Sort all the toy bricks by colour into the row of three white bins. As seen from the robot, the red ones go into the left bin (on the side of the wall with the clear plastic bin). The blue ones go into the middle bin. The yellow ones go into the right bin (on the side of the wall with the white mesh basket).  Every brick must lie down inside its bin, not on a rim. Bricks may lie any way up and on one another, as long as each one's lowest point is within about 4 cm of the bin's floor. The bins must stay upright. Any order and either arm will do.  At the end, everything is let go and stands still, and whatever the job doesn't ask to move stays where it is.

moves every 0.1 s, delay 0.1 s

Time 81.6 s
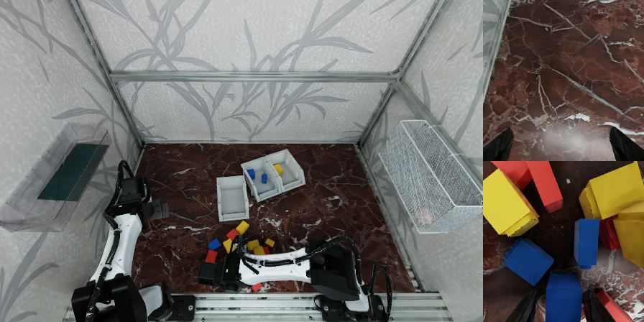C550 R500718306507594534599497488050 L419693349487587547597501525093

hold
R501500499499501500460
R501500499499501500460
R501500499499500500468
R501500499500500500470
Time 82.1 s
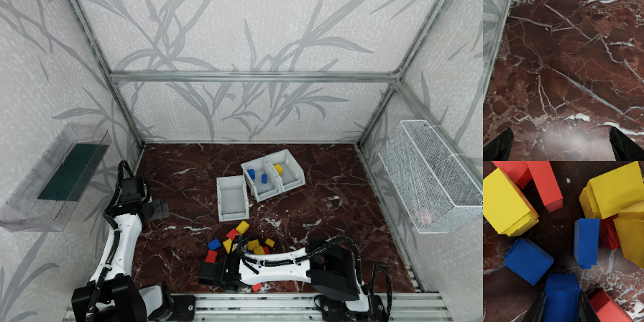C550 R500718306507594534599497488031 L419693349487587547597501525093

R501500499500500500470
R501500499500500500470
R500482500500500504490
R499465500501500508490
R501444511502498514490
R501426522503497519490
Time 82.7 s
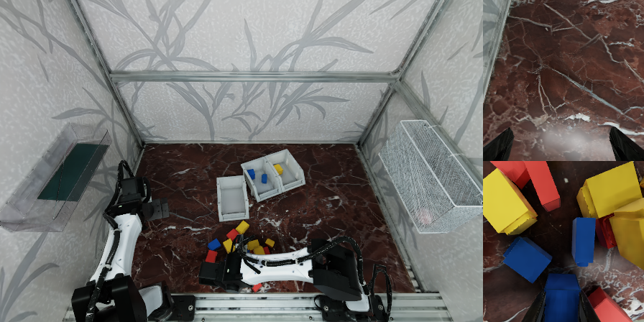C550 R500714305503594534599501489031 L419693349487587547597501525093

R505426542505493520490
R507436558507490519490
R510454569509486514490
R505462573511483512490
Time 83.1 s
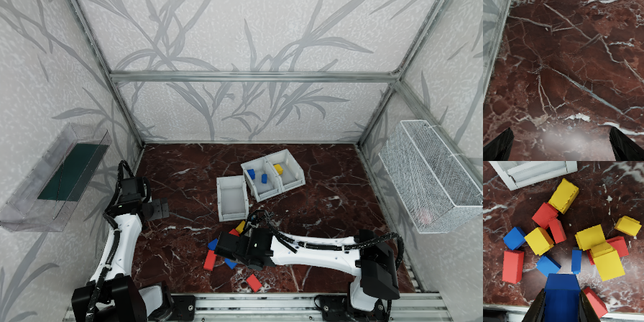C550 R505696319488592536598517491031 L419693349487587547597501525093

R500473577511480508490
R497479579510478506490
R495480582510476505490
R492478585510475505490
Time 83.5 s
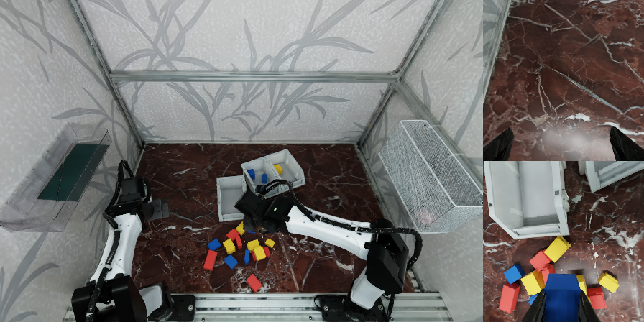C550 R512693343481591538598519503031 L419693349487587547597501525093

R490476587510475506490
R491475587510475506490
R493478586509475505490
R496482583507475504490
